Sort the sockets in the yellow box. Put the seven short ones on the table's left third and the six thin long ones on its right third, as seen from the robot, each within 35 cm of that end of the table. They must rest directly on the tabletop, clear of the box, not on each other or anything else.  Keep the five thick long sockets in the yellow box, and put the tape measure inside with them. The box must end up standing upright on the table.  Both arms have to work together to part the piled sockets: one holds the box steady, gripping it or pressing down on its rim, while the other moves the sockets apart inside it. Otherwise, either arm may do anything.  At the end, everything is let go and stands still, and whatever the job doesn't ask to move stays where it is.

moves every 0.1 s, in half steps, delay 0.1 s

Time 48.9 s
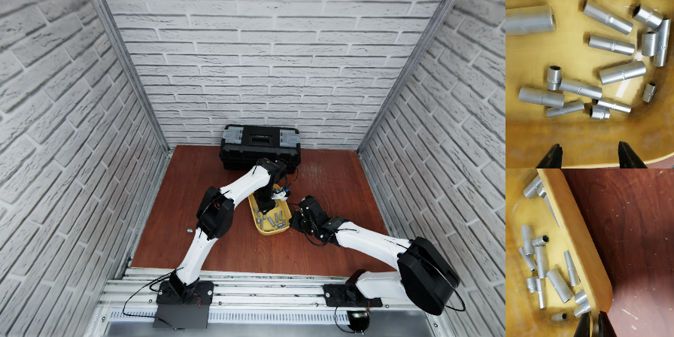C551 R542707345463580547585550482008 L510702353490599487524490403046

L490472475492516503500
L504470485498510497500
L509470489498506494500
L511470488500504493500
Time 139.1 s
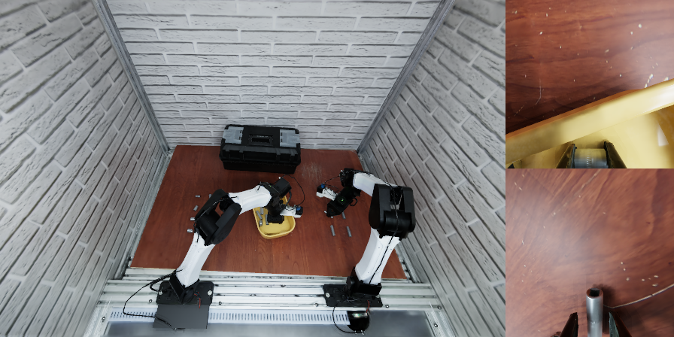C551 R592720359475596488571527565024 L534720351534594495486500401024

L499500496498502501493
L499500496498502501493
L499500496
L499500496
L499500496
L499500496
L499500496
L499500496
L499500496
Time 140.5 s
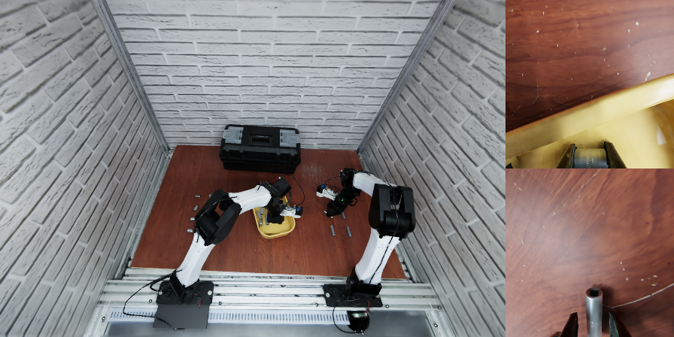C551 R592720360475596488571527565024 L534720350533594495486499401024

R500428500 L504428502
R498402497 L511390509506498494490
R499396491 L510358518509496489490
R498400482494500502500 L497342514511492488490
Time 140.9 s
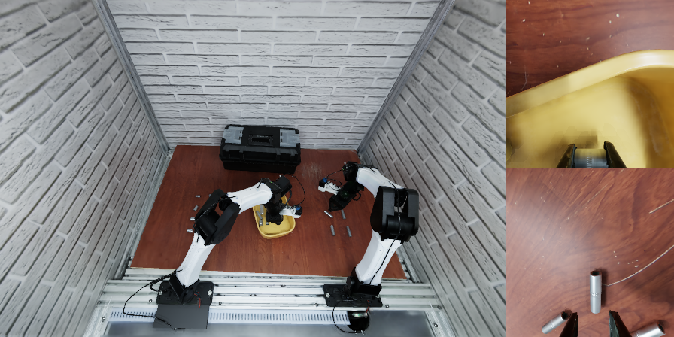C551 R592708362475597491571524566024 L532715348528596490486493401023

R483438475489502502518 L465352509510484490504
R469468472488504501518 L438366505512474492500
R433492473489510498510 L404400507513462494490
R403502478492514496500 L378434505512454497490
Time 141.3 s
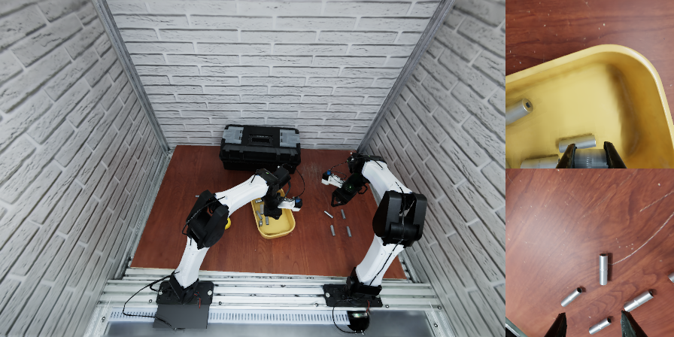C551 R591697362475597492572524565042 L526700347528596491492493401023

R366506480497520492500 L356456505513448498490
R350510486500528490500 L352458513517442496504
R336512493505536489500 L343456517521438495500
R327512498505542489500 L338454521525436495490
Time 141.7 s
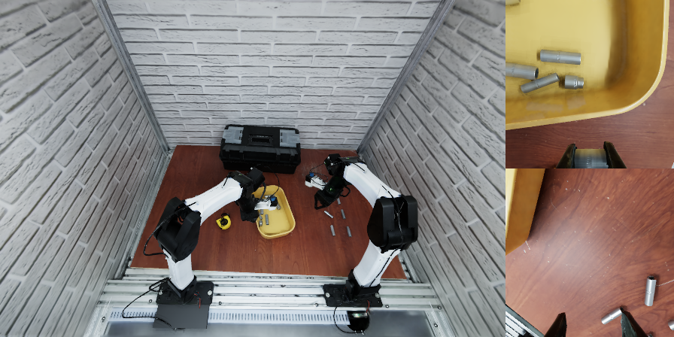C551 R570696357479597491576522561042 L499698342522597493518489402023

R324514501507548488500 L331460518527434494490
R324514503508550490500 L325466517528434495490
R328516513509550489500 L321470515528434495504
R335526513508550490500 L323472513528436498500
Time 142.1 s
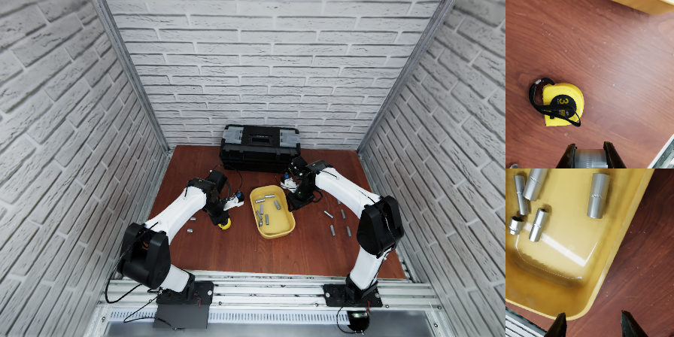C551 R541694354483599497585516550042 L469696340521598504552492415023

R355530511505546489500 L328474510528442498490
R375530508505542489500 L336476507526450499490
R411530507503534491500 L352490506525458498504
R440530504503526491500 L367504508525466498500
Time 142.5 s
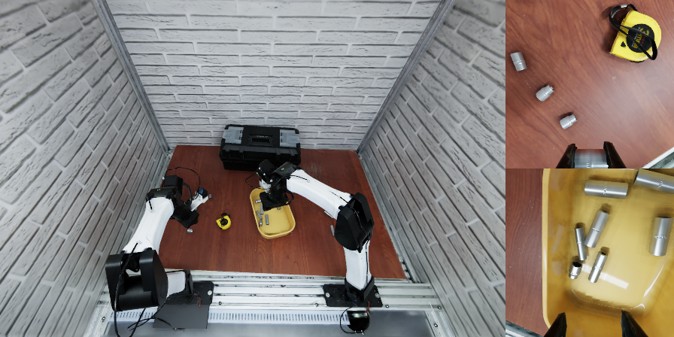C551 R517694354485599503593513536042 L439695339517597516581495441023

R473530504500518490500 L390532509525474498490
R488530503499512491500 L404554519527480501490
R493530504500506493500 L430574528527488504504
R492530503498502494500 L445578537529494507500
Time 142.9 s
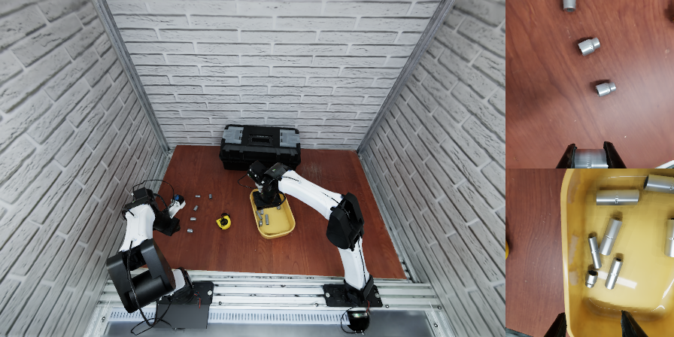C551 R512694354487599505596511527042 L422704334518597518591491459023

R492530503 L462556547531500510490
R491530501 L467536551531502513490
R491528501 L471516553531502513490
R491516501 L473510550528502513504
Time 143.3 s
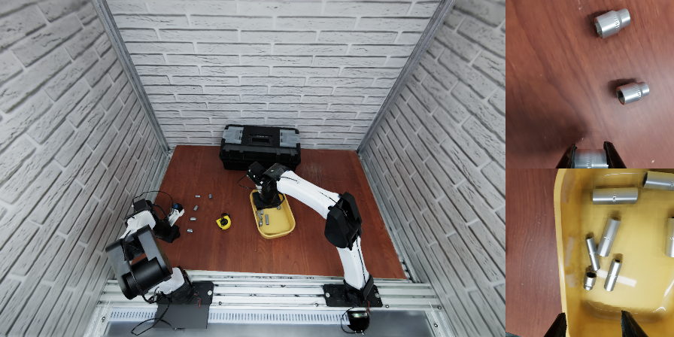C551 R512698354490599504596509526042 L420717334519596520591491461023

R492506503 L478506542524500510500
R493498504 L480502538523500509490
R496498505 L480498535521500510490
R498498504 L480494535521500510490
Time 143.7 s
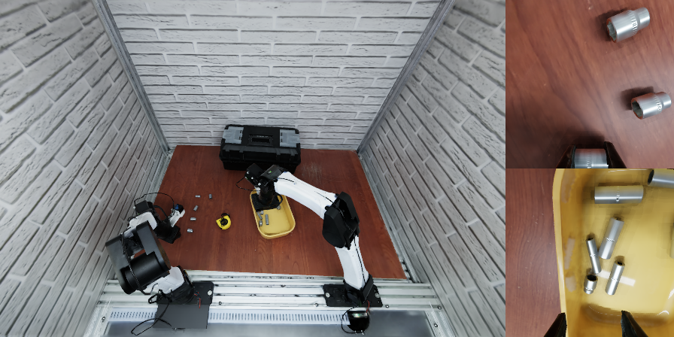C551 R512699354490599504596508527042 L419721335518596522591492460023

L481490532520500508504
L482490531520500508500
L482490531520500508490
L484490530518500509490
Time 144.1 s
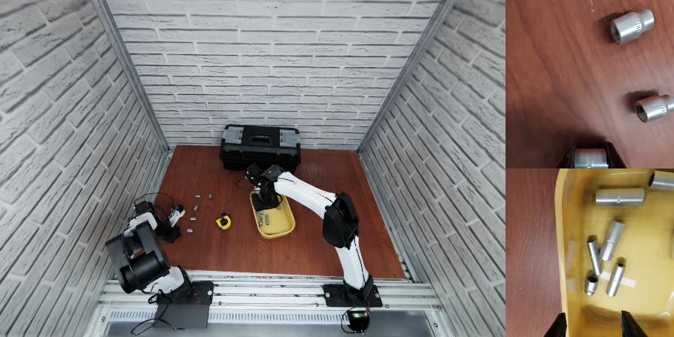C551 R511698354490599504596508527042 L419721335518596523591492460023

L483490528517500508490
L483490528517500508504
L483490528517500508500
L485490527517500508490
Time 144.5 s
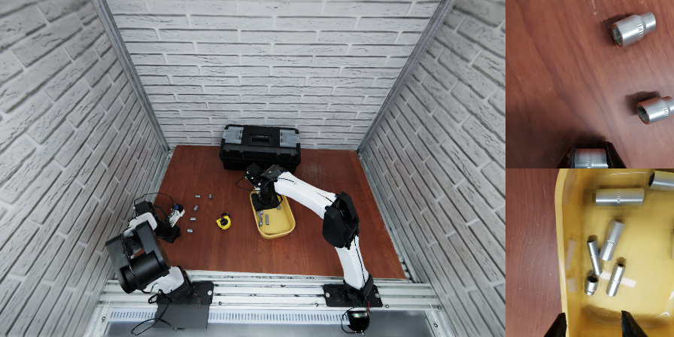C551 R511698354490599504596508527042 L419721336518595524592493460023

L487490523514500507490
L487490521512500507504
L491490516509500506500
L492490510508500504490
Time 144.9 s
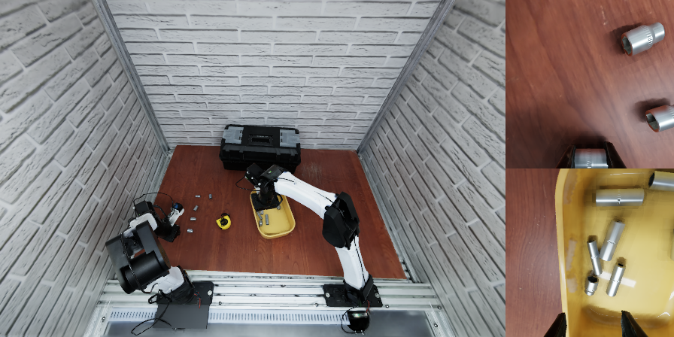C551 R511698354490599505596508527042 L417721338516595528592497460023

L496492505
L498494501503500501504
L500496500
L502498499499500498490
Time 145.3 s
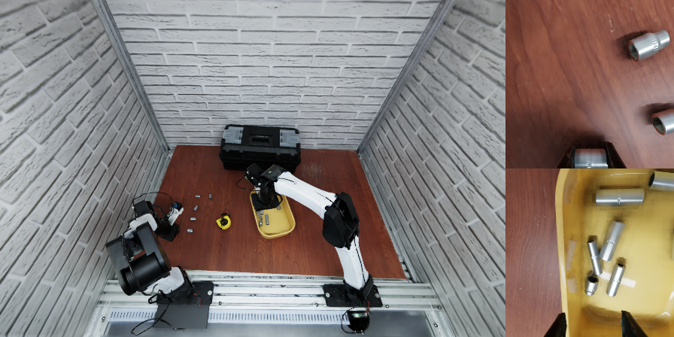C551 R511698354490599505596508527042 L417720339514594531592499460023

hold
R502516499500502500479 L502498499499500498514
R501534497500502500479 L502498499499500498514
R502566496500502500489 L502498499500500500510
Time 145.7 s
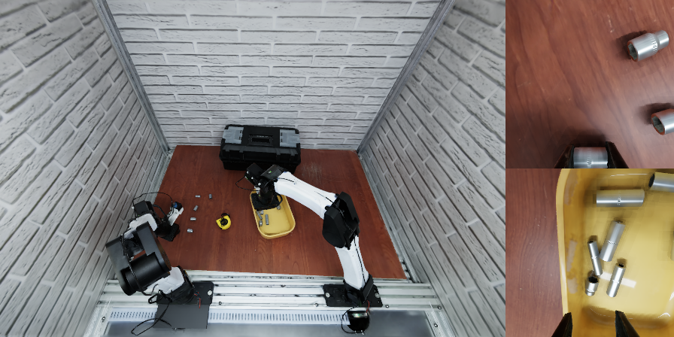C551 R511699355490599505596509527027 L417720339515594531592499460031

R504590495
R502586499
R496574505
R493558507
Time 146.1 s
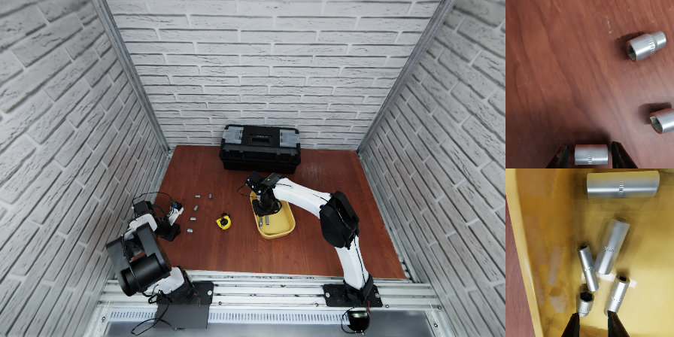C551 R512710353491600504596508526022 L417720339515594531592499460036

R495550503
R498542501
R503538498
R504536495
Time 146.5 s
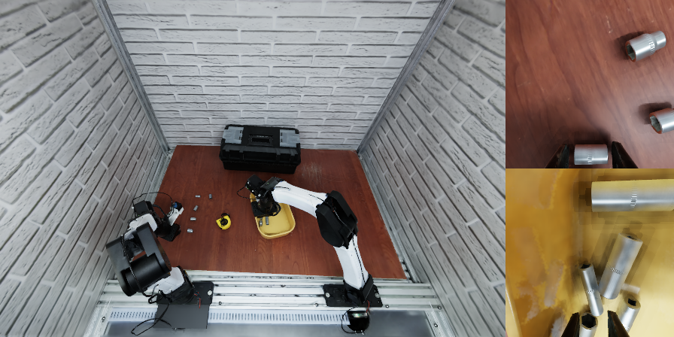C551 R511715355489599506596509527022 L417720339515594531592499460036

R507534493
R507532493
R509530492
R508528490
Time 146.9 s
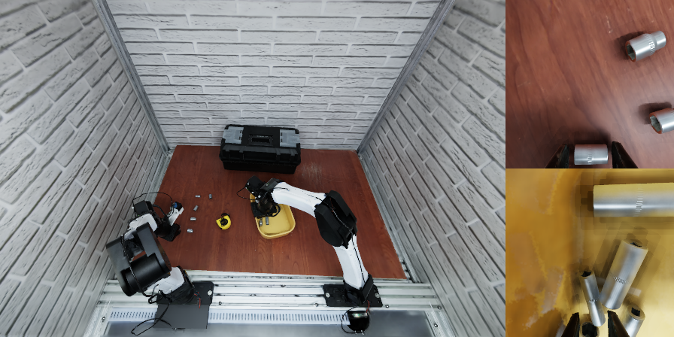C551 R510716355488599507596510527022 L417720339515594531592499460036

R509526489
R510526490497502495500
R510524490497502495500
R510524490497502495500
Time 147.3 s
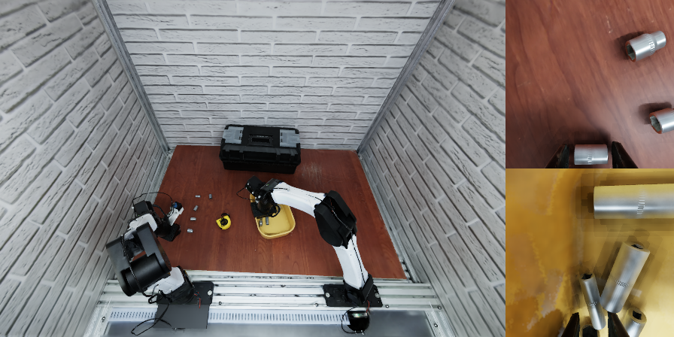C551 R510717355488599507596510526022 L417720339515594531592499460036

R509520492
R506512494
R503504498
hold
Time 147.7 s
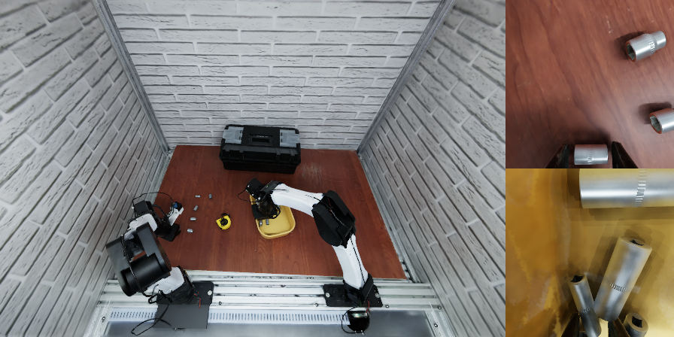C551 R512720354490599505596509525022 L417720339515594531592499460036

hold
R500500500500500500486
R500500500500500500485
R499500498500500500493
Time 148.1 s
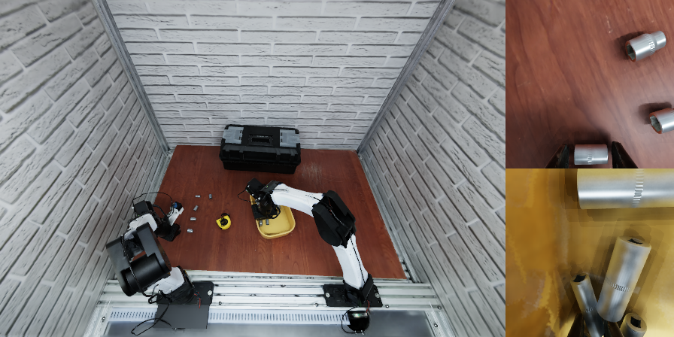C551 R512720354490599506596508525013 L417720339515594531592499460036

hold
hold
hold
hold
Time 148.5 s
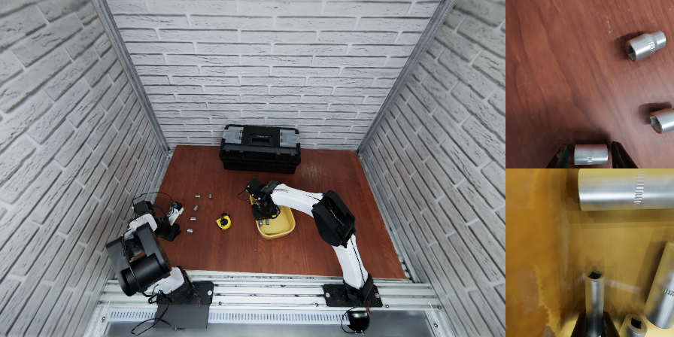C551 R512720354490599506596508525011 L417720339515594531592499460036

hold
hold
hold
hold
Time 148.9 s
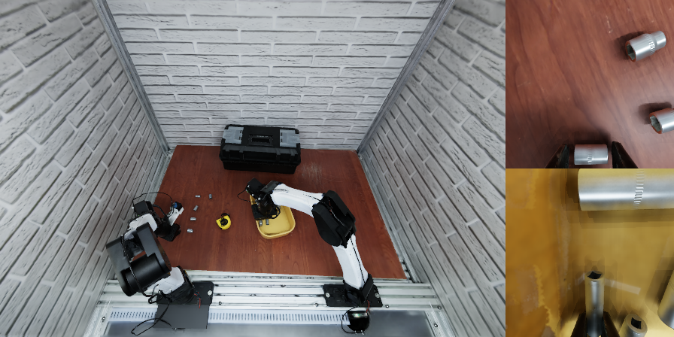C551 R512720354490599506596508525011 L417720339515594531592499460036

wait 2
R502480499 L500482500
R504462499 L500462500
R507424500 L516424502498506504500
R509386503 L531392506497510507500
R512354511503500505500 L568384507493518512500
R520334515506500508500 L597394497486520512500
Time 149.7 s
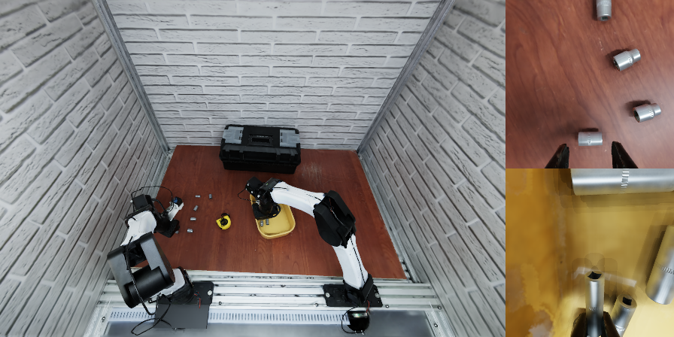C551 R513715353493600503597506525011 L419708341512594533590504456036

R554354519504504507500 L629438487478526515514
R588382523503506505500 L640470485473526521514
R631424530501510502500 L651494487472528526508
R652452535501512502500 L653498498475528531500
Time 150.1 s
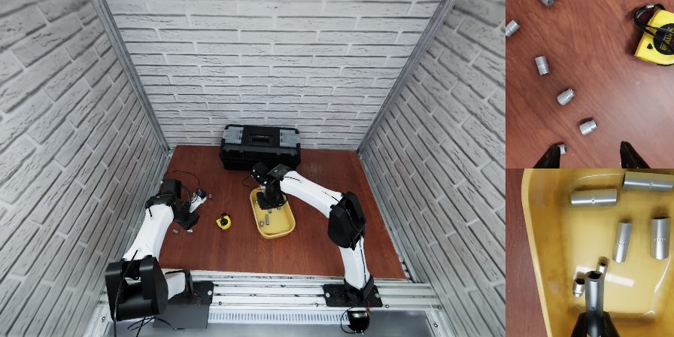C551 R519697357491599506597508522011 L443697342510596525575509435049

R667468539499512503500 L656500510476528533500
R670470544503512505500 L658500516477528535500
R676470550507510507500 L658498519479528533500
R679468550508508509500 L655498516480530531500
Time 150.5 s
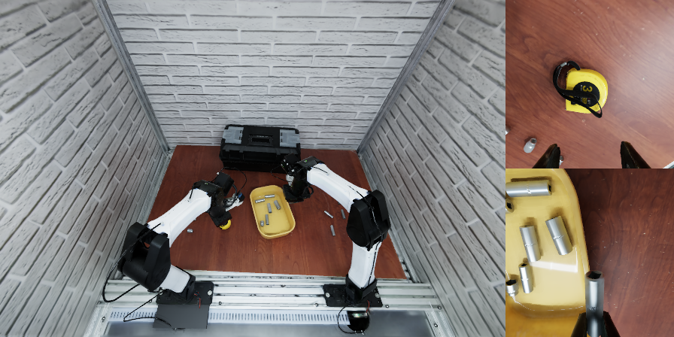C551 R548696363495600503599505509011 L473697344501599511554509416050

R671480553510506508500 L644498509479532529500
R662494554512504507500 L632500502476532528500
R640528546512500507500 L607504498475528527500
R620556542512498507500 L586506492475526524500
